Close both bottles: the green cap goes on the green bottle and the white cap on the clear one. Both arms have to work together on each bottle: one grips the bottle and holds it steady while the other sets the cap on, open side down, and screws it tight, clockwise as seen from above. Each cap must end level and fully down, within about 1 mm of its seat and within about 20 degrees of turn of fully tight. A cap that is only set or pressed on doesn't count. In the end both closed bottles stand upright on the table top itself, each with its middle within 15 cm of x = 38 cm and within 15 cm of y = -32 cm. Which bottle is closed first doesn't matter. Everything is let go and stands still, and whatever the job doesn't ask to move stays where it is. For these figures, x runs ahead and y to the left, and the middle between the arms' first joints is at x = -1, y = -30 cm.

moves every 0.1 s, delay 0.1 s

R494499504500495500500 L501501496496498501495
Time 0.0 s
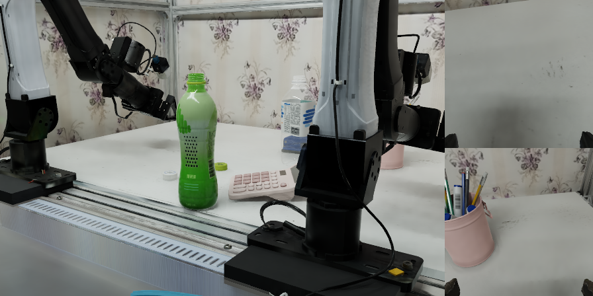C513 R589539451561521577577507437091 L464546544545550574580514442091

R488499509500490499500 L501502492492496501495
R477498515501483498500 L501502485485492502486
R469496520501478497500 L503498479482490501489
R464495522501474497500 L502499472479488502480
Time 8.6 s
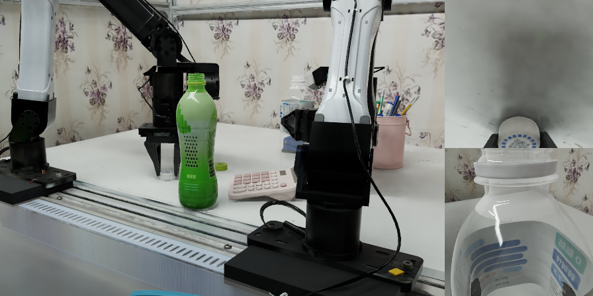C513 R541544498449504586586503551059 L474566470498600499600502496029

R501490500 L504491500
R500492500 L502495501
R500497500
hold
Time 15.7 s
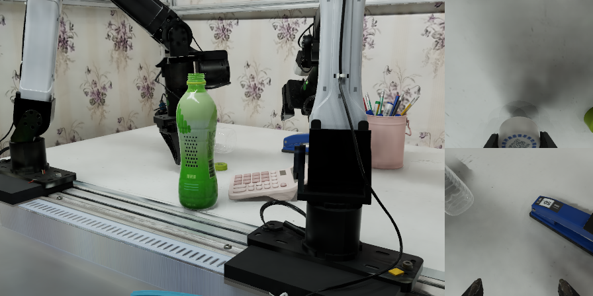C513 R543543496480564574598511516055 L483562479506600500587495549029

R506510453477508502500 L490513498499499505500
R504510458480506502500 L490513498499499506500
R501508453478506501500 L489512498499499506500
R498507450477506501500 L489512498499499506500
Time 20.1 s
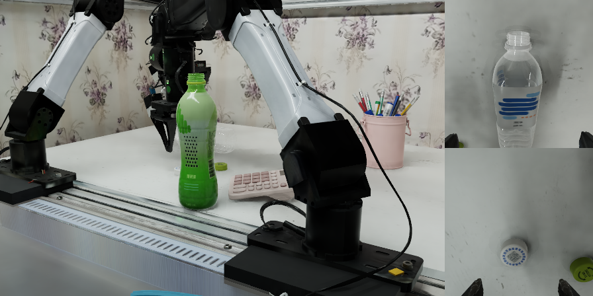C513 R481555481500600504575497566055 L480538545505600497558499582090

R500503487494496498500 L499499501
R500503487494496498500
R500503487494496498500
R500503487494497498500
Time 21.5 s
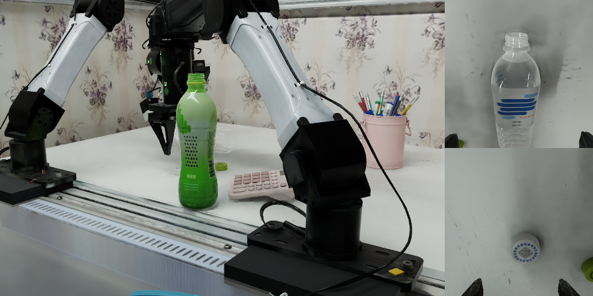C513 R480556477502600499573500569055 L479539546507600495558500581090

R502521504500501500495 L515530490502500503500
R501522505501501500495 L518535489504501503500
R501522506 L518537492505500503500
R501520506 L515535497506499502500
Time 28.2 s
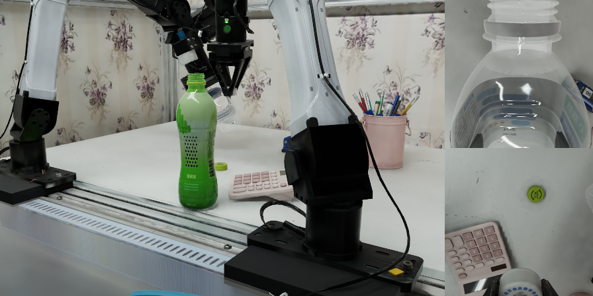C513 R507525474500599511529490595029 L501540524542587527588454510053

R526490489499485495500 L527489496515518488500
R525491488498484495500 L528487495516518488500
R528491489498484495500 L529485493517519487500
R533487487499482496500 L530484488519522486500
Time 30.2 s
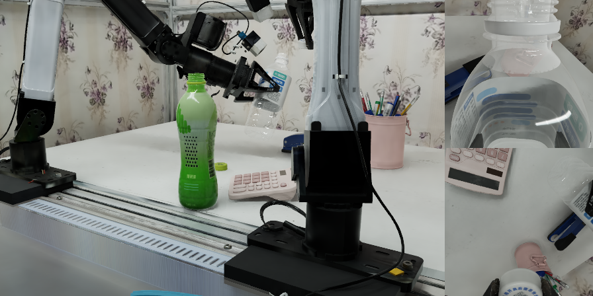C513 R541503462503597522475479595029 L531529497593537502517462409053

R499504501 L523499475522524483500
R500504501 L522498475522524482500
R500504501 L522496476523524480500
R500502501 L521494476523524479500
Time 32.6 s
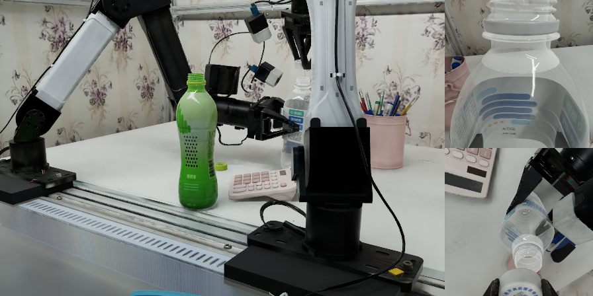C513 R541513473502598518475483595029 L543542479591509459458517411053

R501497505 L500504500
R501497503 L499503500
R501498502 L499503500
L499504500
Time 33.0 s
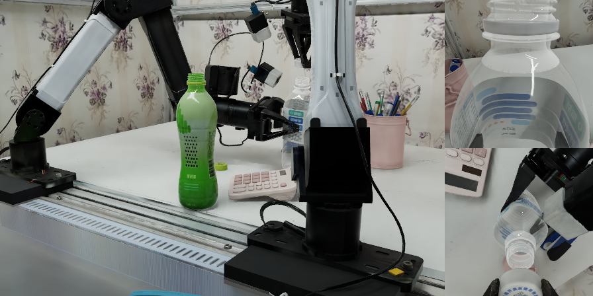C513 R541512474502598520475481595029 L543542478590508458457518412053

L500503500
L500503500
L500503501
L500503501
L500503501
L499503500
L499503500
L499503500
L499503500
L499503500
L499503500
L499503500
L499503500
L499503500
L499503500
L499503500
R502503501498500499490 L499502500
R503506502496500499490 L499502500
R503510503496500499490 L499502500
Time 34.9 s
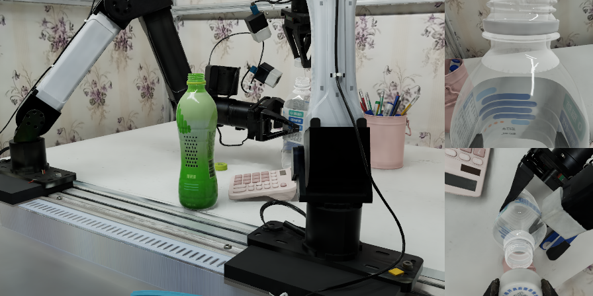C513 R541512474502598521475481595029 L543542478590508458457519412053

R502515501496500499490
R502516499497500499490
R502517500
R502513501
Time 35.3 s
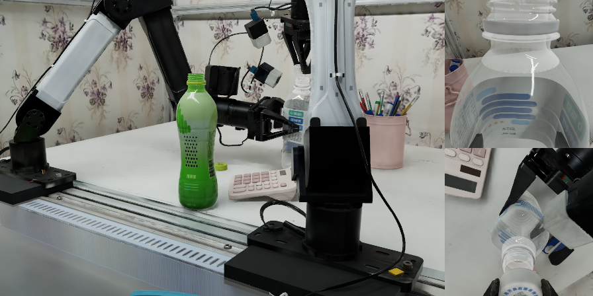C513 R541516475502598517474484595029 L543542478590508458457518412053

R502509502
R502509502
R501510502
R502510502
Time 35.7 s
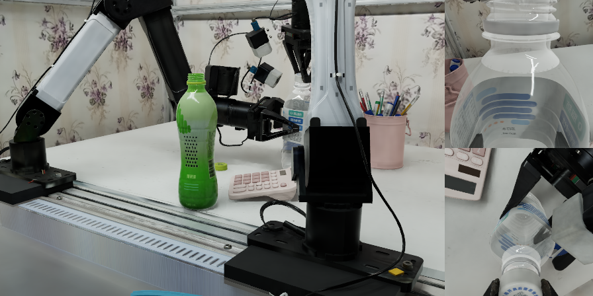C513 R542519475502599517475484596029 L543542478590508458457518411053

R502513501
R501515501
R501517501
R501517500497515502490
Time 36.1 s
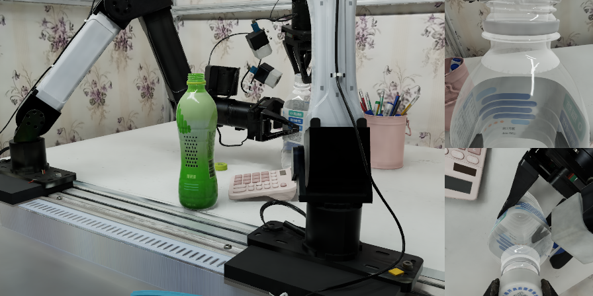C513 R542520476502598520475482595029 L543542479591508459458518411053

R501517499497530505490
R501517499497543508490
R501517499497550510490
R502515499498553510490
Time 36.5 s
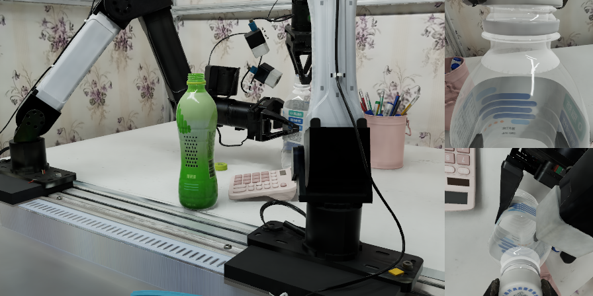C513 R542520476502598520499480598029 L543542479591509459458518411053

R502514499498555510490
R501513499498556510490
R501513498498556511490
R501513498498557511490
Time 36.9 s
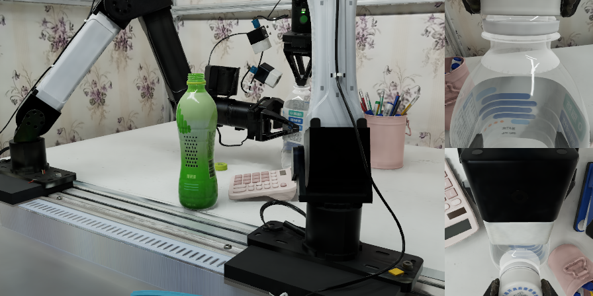C513 R542521475502598519548482586029 L543542479591509459458518411053

R501513498498557511490
R501513499498557511490
R501512499498557510490
R501512499498557510490
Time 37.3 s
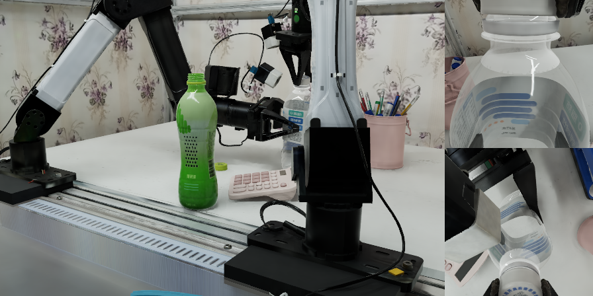C513 R541521475502598519585489551029 L543542479591509459458517411053

R501512499498557510490
R501512499498558510490
R501512500499559510490
R502512501499559510490
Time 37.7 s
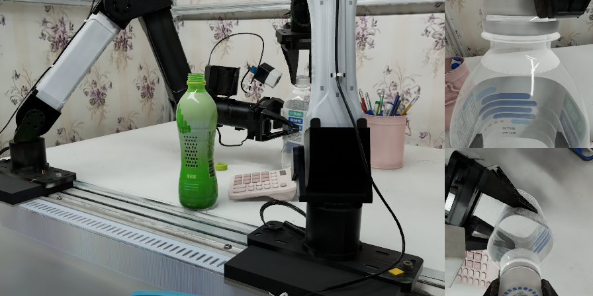C513 R541521475501598518600498503029 L543542479591509459458518411053

R502512501499559510490
R500500500500500500490
R500500500500500500490 L503500501
R501500500500497499490 L503500501
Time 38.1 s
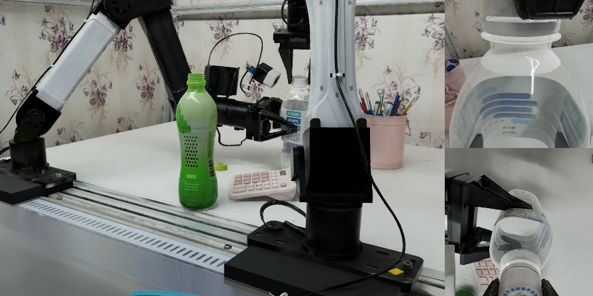C513 R539521474502598518598502480029 L542542478590508456455519412053

L503500501
L502500501
R501503501500495498490 L503500501
R501505501500489497490 L503500501
R501505501500501500490 L502501501
R501505501500515502490 L502500501
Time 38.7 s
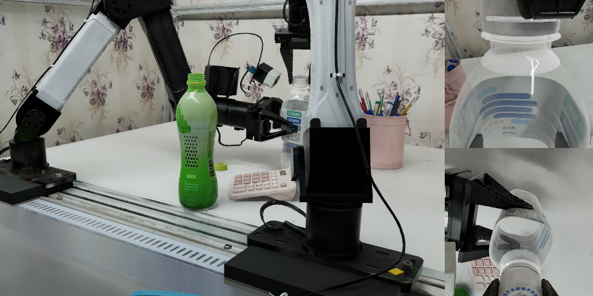C513 R540521474502598518599501483029 L542542478590509456456518412053

R501505501500527505490 L502500501
R501505501500535507490 L502500501
R501505501501542508490 L502500501
R500500500500500500490 L503500502499497500500
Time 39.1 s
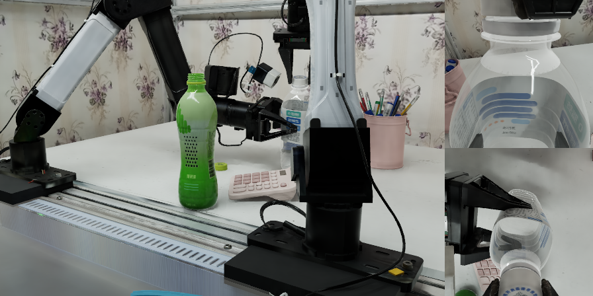C513 R539521474502598517596503473029 L542542478589508455455519413053

R500500500500500500490 L503501503499496500500
L504501503499496500500
L503500503499496500500
L503501503499497500500
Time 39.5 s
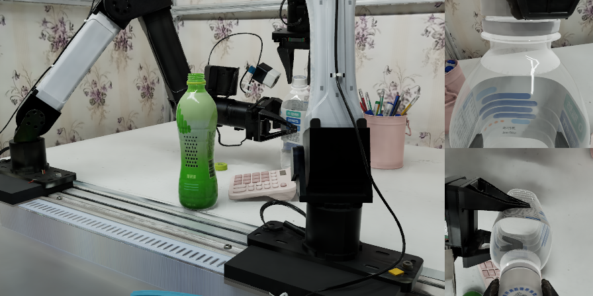C513 R539521474502598517595504469029 L542542478589508456455519413053

L503501503499497500500
R500500500500500500514 L503501503499497500500
R500499500500500500511 L503501503499497500500
R500499500500500500508 L503501503499497501500
L503501503
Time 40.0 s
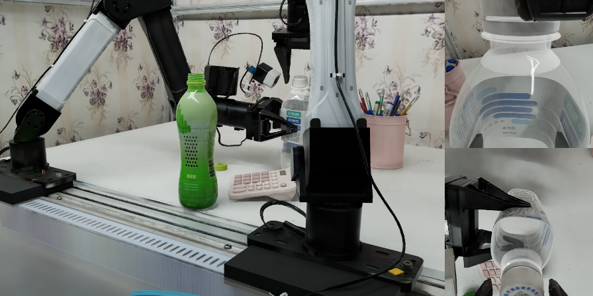C513 R539521474501598517595504469040 L542542478590508456455518412053

L503501502
L503501502
L503500504498498500500
L503500506496498500500
L503500510492498501500
L503501512489498501500
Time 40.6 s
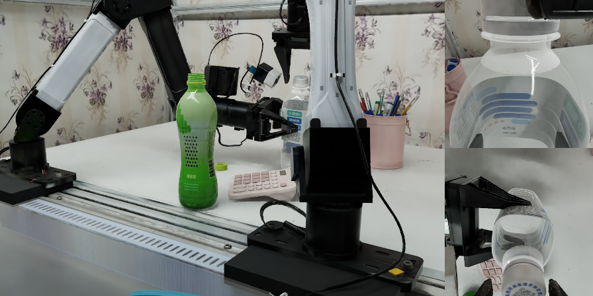C513 R539521473501599517595504469040 L542542478590508457456517412053

L503501512487499501500
L503501512486500500500
L502501511487501500500
L502501509489501499500
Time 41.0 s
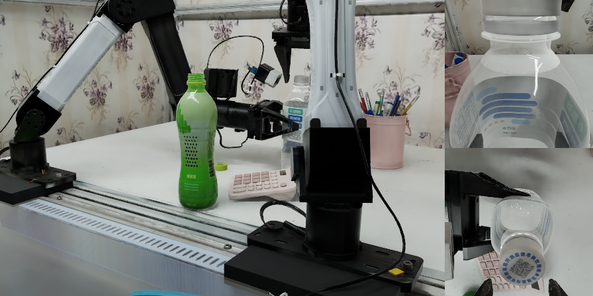C513 R539521474501598517595504469040 L543543481591505458458506409053

L501500506493501499500
L501500504495501499500
L501499503497502499500
L501499502497502499500
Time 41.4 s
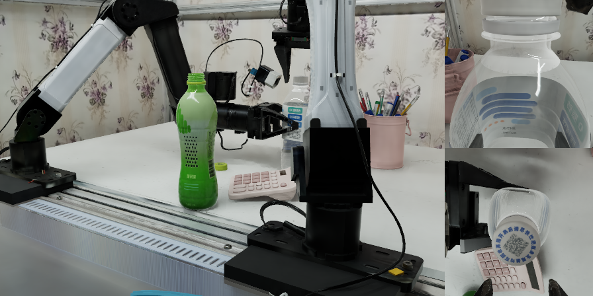C513 R539521474501598517595504469040 L543543482591503459458500409053

R500487498 L501500502498502499532
R499474495 L501500502498502499532
R491475495499492499500 L500496502499501497519
R484486493496484498500 L501483504502501493500
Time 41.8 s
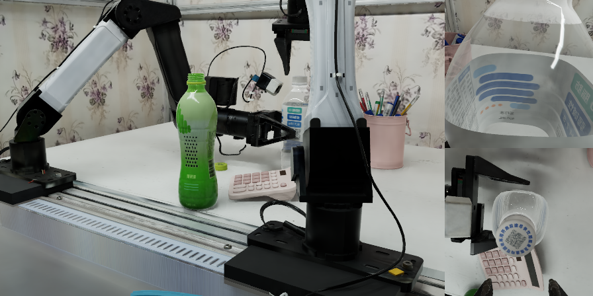C513 R539515474501598520595505469040 L542548482590507457458493410084

R477504493492477497500 L490474510504500491500
R473514497491473496500 L478473515504500491500
R475516499493474496500 L465470512505501492500
R479513501496476497500 L459463505506502492500
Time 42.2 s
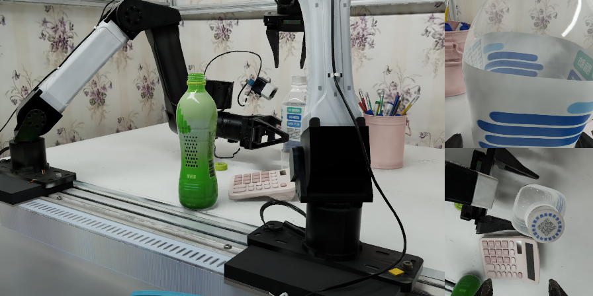C513 R533514474500599516599502488040 L538551485590508458459489410084

R482510501498479498500 L462456497508504491500
R483511502498480498504 L464457487509505491506
R482514503497480498500 L465464481510506492506
R481517505497480498500 L463472476509506495500
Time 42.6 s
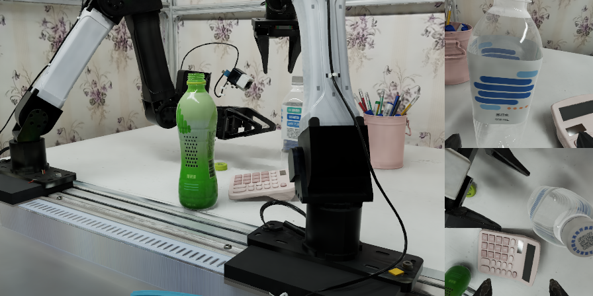C513 R528516474500599513600499508043 L524545484589509456457489410088

R481518507498480498505 L463475475509506496500
R482517508499480498505 L463476476509506496500
R482517508499480499500 L464477476509506496500
R483519508498479499506 L464479475508506497500
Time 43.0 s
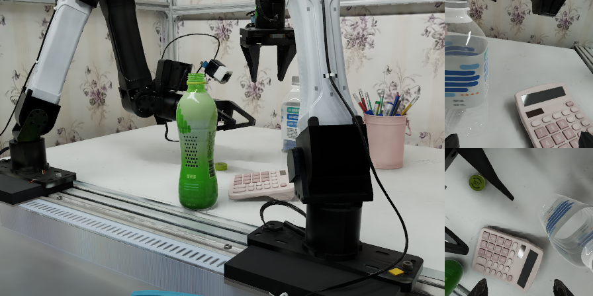C513 R523520476499599511597498526048 L512541476587513452452490413089

R483521509498479498506 L464480474508506497500
R482521509498479499500 L464482474507506497500
R482520509499479499500 L464482473507507497500
R482519509499480499500 L464483471506508497500
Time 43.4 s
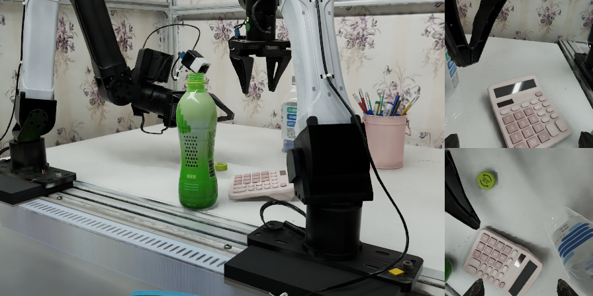C513 R519526478500600507590497543053 L500537469584516448448492415089

R482519510499480499500 L465483470505509496500
R482520509499480499500 L464485469504510496500
R482521509499479499500 L463488469503510496500
R483520509499479499500 L463488468503511496500
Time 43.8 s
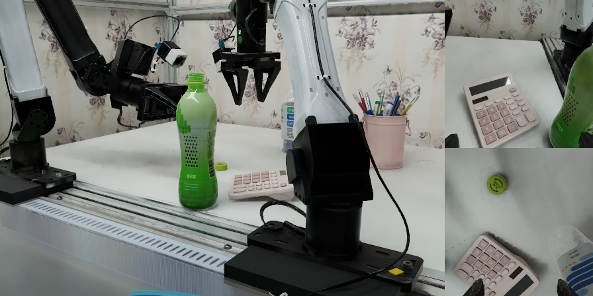C513 R515532481500600505581497559053 L489533461581517443443495418089

R481524509499477499500 L463489468503512496500
R479528510498474499500 L464491468502512496500
R477532509498472499500 L475496477502509497500
R477532509498472499500 L485499485501506498500
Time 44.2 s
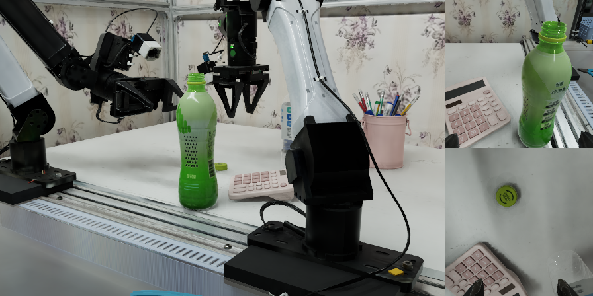C513 R511539483500600503566498575053 L478529453576515436436497423089

R483524506499479499500 L494499493501504498500
R485520506499481500500 L497498495502503497500
R487517505499483500500 L497497496502503496500
R487517505499484500500 L498496496503502495500
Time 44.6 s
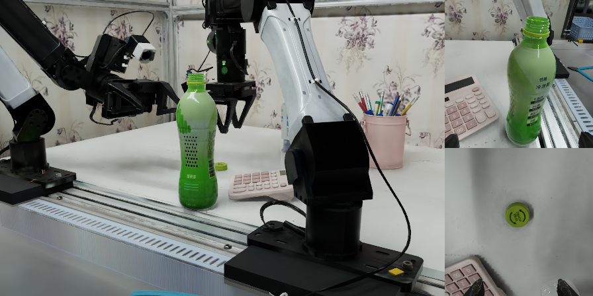C513 R506547485501600501550499587053 L476530451574516434434494425089

R487518502498485500500 L498496497503502496500
R489514501499488500500 L499495498503501496500
R491511500499490500500 L500495500502501496500
R491510500499491500500 L501497500
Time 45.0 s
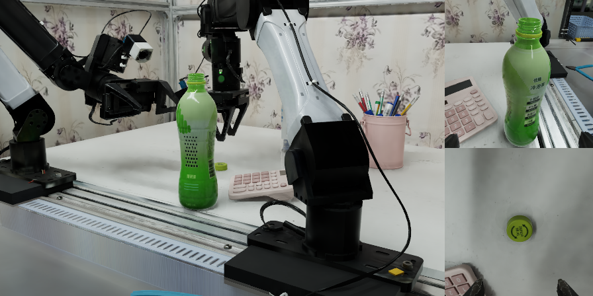C513 R504551486501600500539500592053 L475530450573515433433498426089

R491512500499492500500
R491514500498491500500
R491514499498491500500
R493511499498493500500
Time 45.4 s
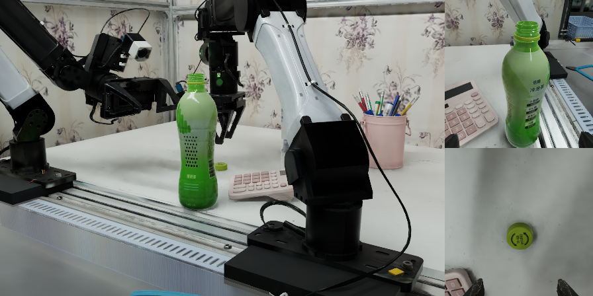C513 R503553487501600500533500594053 L475529450573514433432499426089

R494508498499495500500
R494505498499497500500
R495505498
R495505497
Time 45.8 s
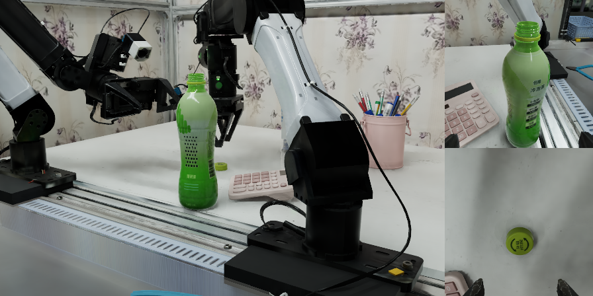C513 R502554487501600499530500595053 L475529450573514433432500426089

R495505497
R496505498
R498504498
R499503499
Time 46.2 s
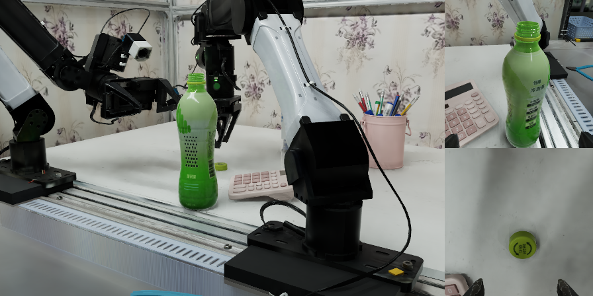C513 R501555487501600499529501596053 L475529450573514433432499426089

hold
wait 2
R500505500 L505503496500501500500
R500509501 L509507491500503499500
R500517501 L517511484499506498500
